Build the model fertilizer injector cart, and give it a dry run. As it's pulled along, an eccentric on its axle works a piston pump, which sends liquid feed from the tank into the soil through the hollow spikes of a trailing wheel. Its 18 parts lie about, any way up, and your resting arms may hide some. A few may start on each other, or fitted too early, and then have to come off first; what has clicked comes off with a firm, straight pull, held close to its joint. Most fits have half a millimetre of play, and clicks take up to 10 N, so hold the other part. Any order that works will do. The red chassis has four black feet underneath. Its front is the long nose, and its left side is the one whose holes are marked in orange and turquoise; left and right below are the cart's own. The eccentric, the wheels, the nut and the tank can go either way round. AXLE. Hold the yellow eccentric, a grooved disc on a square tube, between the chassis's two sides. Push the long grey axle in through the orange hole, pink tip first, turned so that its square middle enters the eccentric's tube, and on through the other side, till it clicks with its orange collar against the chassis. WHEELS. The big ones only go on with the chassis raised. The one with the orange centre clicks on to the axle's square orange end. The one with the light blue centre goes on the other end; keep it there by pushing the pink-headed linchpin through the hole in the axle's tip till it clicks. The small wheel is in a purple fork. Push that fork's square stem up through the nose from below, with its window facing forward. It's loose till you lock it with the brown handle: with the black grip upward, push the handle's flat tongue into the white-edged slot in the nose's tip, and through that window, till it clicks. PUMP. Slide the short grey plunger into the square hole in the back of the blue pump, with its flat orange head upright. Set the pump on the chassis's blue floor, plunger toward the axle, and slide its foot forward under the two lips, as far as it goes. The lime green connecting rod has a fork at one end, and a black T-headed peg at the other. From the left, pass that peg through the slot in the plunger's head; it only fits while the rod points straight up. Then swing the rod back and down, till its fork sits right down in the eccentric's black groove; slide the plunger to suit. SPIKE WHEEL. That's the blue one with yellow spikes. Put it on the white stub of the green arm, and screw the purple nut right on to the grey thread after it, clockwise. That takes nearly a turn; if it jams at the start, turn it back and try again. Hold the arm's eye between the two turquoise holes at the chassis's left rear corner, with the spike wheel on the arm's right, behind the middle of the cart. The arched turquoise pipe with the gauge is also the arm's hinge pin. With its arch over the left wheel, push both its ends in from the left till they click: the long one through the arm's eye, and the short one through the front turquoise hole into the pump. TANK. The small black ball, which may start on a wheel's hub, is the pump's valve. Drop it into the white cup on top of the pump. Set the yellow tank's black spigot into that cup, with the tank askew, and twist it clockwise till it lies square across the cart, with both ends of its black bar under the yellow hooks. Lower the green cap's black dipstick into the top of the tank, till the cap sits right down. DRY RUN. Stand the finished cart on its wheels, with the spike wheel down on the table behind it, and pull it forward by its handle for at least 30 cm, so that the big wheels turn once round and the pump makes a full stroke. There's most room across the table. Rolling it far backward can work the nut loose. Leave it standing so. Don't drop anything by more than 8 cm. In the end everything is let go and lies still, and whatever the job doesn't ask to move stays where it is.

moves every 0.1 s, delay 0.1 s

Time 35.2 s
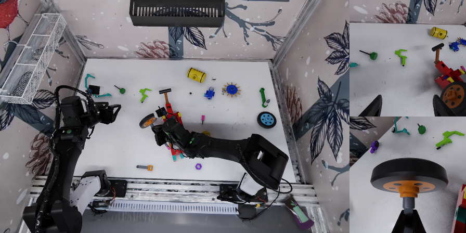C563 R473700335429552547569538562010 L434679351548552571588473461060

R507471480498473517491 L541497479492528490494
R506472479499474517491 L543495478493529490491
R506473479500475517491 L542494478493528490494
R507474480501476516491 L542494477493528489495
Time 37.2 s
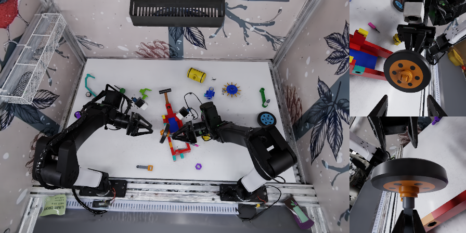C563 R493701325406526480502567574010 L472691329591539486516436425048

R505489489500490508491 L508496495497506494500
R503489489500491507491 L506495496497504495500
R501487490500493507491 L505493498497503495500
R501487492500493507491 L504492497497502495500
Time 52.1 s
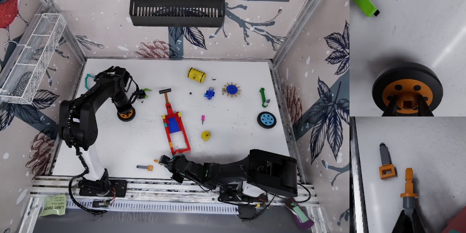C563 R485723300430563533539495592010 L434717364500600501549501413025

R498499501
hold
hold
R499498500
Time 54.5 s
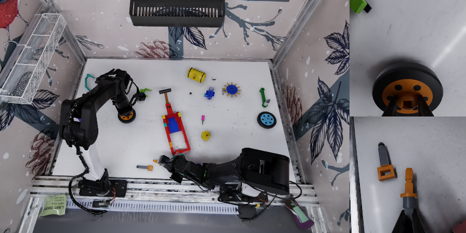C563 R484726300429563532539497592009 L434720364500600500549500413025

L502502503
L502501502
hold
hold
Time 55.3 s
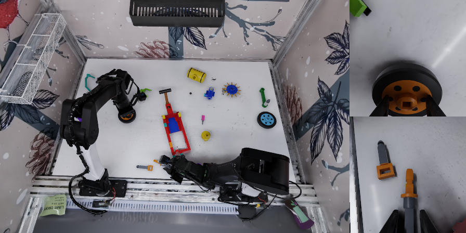C563 R484726300429563532539497592029 L435721364500600501548501412046

hold
hold
R504496498 L498495500
R508491497 L498491500
R516482494 L499481500
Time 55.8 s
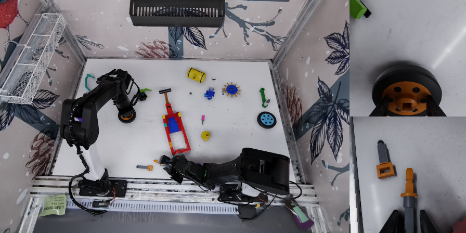C563 R485725300429563532539497592029 L435721364500600501548501412046

R523475491 L499472501
R531475487 L499470501
R536480485499500496500 L498472499
R536485494494505492506 L498479496
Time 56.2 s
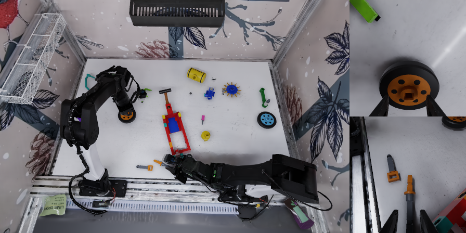C563 R489711297424557532538499592029 L435716365500600500548500413046

R535489502490509488506 L498483497
R531488511485514486514 L498485499
R527482516482516487511 L498485500
R526484517480517487506 L499485501
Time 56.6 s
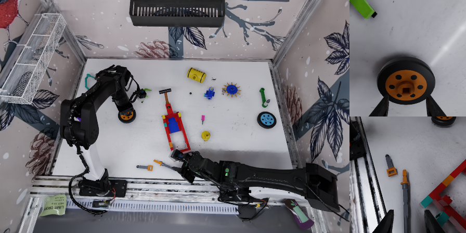C563 R497703300432565535549505587045 L435716364499600498548499413046

R527488514478516487500 L499485502
R527495511477515487500 L499486502
R526499510476515488500 L499489501
R525503509476515489500 L500495500
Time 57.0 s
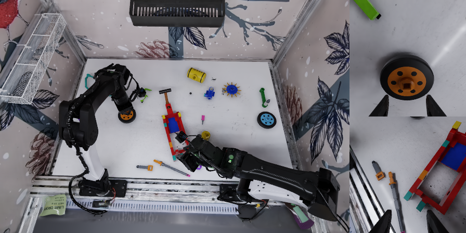C563 R503696307444576532565517574045 L435712364500600501549501413046

R524503509477515490500
R522503508477515491500
R521503509477515491500 L499502500
R520504509477515492505 L499502501
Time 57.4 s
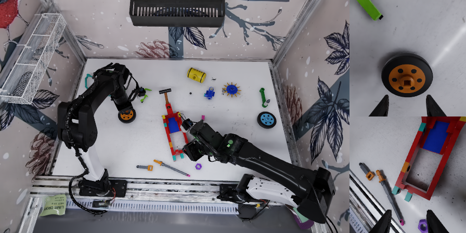C563 R509696313455586524579525556045 L435711364500600501549501413046

R520504509477516492505
R520504508477516492507
R519503507477515492505
R519502507477515492506
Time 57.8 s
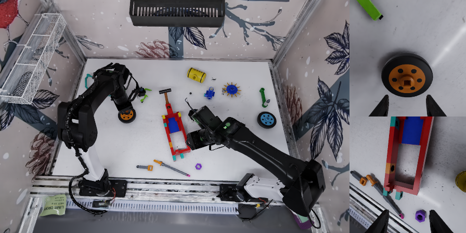C563 R515696320464592514589529534054 L435711364500600501549501413046

R520502507477516492500
R520502506477516493506
R520502505477516493500
R520502505476516492500
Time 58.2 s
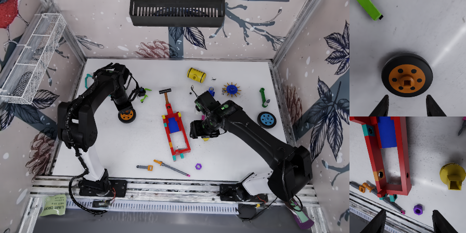C563 R520697327471596502595529511061 L435711364500600501549501413046

R519503505476516492500
R519505504476516492500
R520507502475516492500
R520509502475517492500
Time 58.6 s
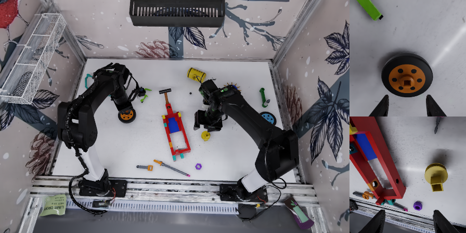C563 R525698333475596488596523488061 L435711364500600501549501413046

R519511503475517493500
R517514501476516493500
R515514498478514494500
R512512495480511494500
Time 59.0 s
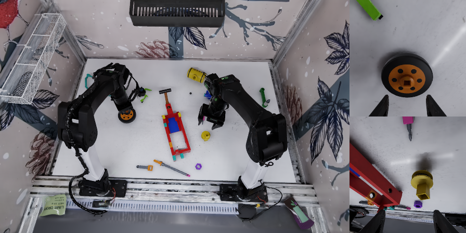C563 R530704339477594474593514467061 L435712364500600501549501413046

R509506492485508496500
R507503492486506497500
R506502491487506497500
R506504493487505497500
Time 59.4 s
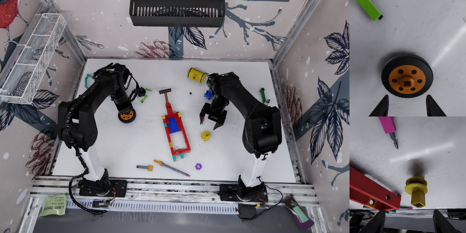C563 R532706341477592468591509459061 L435712364500600501548501413046

R507505492487505497500
R507505491487505497500
R507504492487505497500
R506503491488505497500
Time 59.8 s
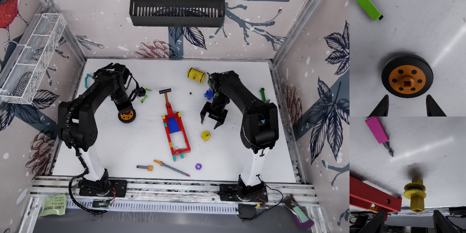C563 R534708342476590464589505454061 L435712364500600501548501412046

R504500489490503498500
R503498487491502498500
R503497487491501499500
R503497487491501499500
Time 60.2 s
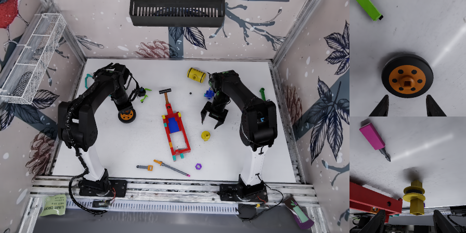C563 R534709343476590463588504452061 L435712364500600501548501412046

R503497487492500499500
R502498488493500499500
R502499491495500499500
R501499494496500499500
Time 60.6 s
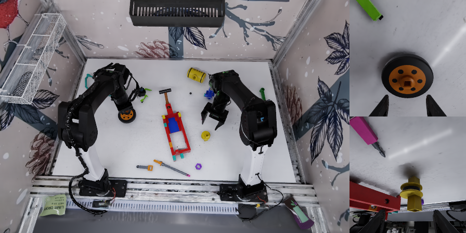C563 R535709340476588459587501452061 L435712364500600501548501412046

R501500497
hold
hold
hold
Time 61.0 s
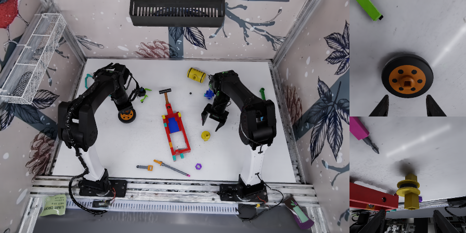C563 R535709339477587456587499452061 L435712364500600501548501412046

hold
R499504499
R498508497
R496517493
R494523490500500501500
R494519493
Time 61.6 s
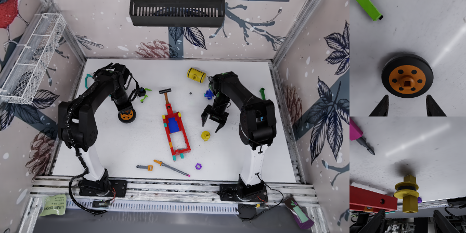C563 R535712337477586454587497451061 L435712364500600501548501412046

R492516497503500502500
R492515498504500502500
R492515496504500502500
R493512497504499502500
